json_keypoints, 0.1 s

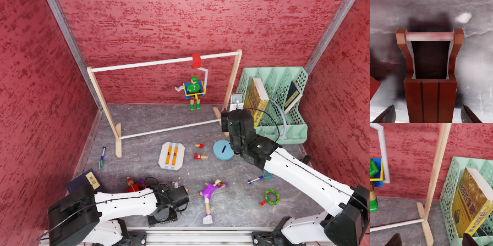R 390 -126 345, 97 -11 -23, -7 -98 17, 57. L 81 147 21, 0 1 -100, 23 -97 -1, 66. Camera -119 73 890, 63 -1 -77, 0 -100 2
{"right": {"points": [273.7, -113.2, 373.0, 392.4, -88.0, 338.7, 387.1, -164.2, 352.1]}, "left": {"points": [81.3, 145.6, 141.1, 91.0, 105.3, 20.6, 71.4, 189.0, 21.6]}}

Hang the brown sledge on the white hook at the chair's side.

{"right": {"points": [273.7, -113.2, 372.9, 392.4, -88.1, 338.5, 387.1, -164.2, 352.0]}, "left": {"points": [81.7, 145.4, 138.9, 92.0, 103.4, 18.9, 72.1, 187.6, 18.9]}}
